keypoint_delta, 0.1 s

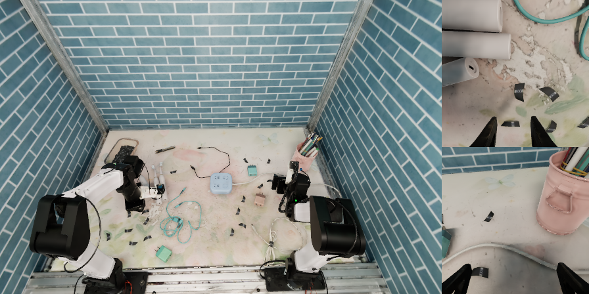R 287 818 519, 7 46 88, 100 1 -9, 92. L -327 829 389, 0 100 0, 34 0 -94, 37. Camera 881, 0 76 65, 100 0 0

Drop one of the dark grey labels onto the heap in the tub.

L499500499498499503501500494
